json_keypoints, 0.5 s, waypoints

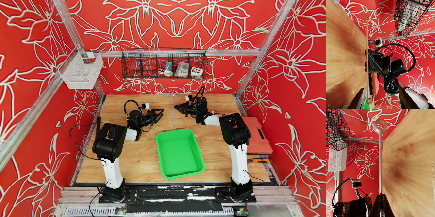R 508 -19 132, 41 90 -17, 6 -21 -98, 3. L 427 80 169, 55 -84 -4, -10 -11 99, 45. Camera -130 67 873, 64 0 -76, 0 -100 -1
{"right": {"points": [458.5, -127.1, 152.0, 506.8, -16.9, 143.5, 508.3, -21.8, 120.6]}, "left": {"points": [361.1, 180.2, 173.5, 423.5, 76.4, 201.6, 430.1, 83.4, 136.9]}}

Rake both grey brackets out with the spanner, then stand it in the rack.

{"right": {"points": [447.9, -118.3, 177.7, 493.5, -7.3, 188.1, 493.6, -7.3, 168.1]}, "left": {"points": [368.4, 169.9, 172.0, 421.1, 61.9, 199.8, 420.4, 62.0, 142.6]}}
